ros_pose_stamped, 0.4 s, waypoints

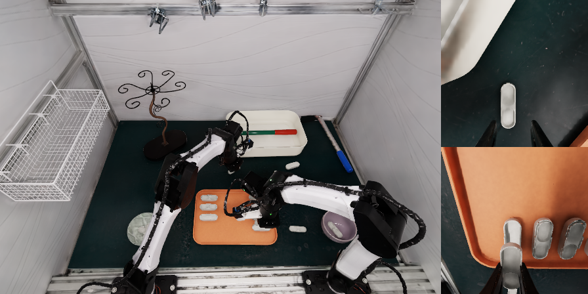R 186 -96 63, -1 -1 -100, 100 -5 -1, 18. L 444 -6 47, 18 -28 -94, -84 -55 1, 37. Camera -142 77 865, 65 -3 -76, -3 -100 1
right_pose: {position: {x: 0.1861, y: -0.0956, z: 0.0630}, orientation: {x: 0.724, y: 0.690, z: -0.007, w: 0.002}}
right_gripper: {position: 0.0178}
left_pose: {position: {x: 0.4439, y: -0.0058, z: 0.0471}, orientation: {x: 0.868, y: -0.468, z: 0.145, w: 0.082}}
left_gripper: {position: 0.0372}

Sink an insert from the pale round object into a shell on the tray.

right_pose: {position: {x: 0.1880, y: -0.0917, z: 0.0483}, orientation: {x: 0.720, y: 0.694, z: 0.003, w: 0.005}}
right_gripper: {position: 0.0126}
left_pose: {position: {x: 0.4526, y: -0.0075, z: 0.0364}, orientation: {x: 0.868, y: -0.461, z: 0.163, w: 0.090}}
left_gripper: {position: 0.0387}
